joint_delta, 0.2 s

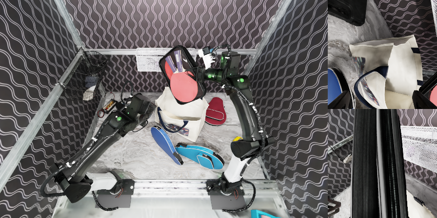R joints 14 105 132 -44 -41 7, 437 -84 470, 53 81 -23, 75 -58 -32, 33. L joints -40 74 83 -51 -18 -84, 309 120 317, 74 -21 -63, 47 -51 72, 80. Camera -123 38 883, 62 0 -79, 0 -100 0

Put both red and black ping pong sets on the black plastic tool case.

R486496459580401693467 L608399355744761561508
